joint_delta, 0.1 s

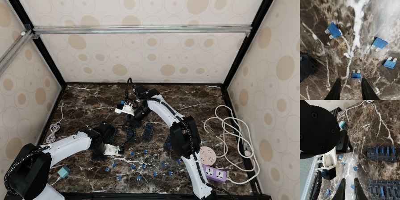R joints 31 132 119 -72 -55 -47, 332 48 160, -36 73 -57, 87 6 -48, 15. L joints -31 95 54 -46 -3 62, 245 165 39, 8 2 -100, -100 6 -8, 33. Camera -100 -74 929, 62 -1 -79, -2 -100 -1

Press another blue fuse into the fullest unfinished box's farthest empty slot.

R500500500500500500501 L506501496509516500501
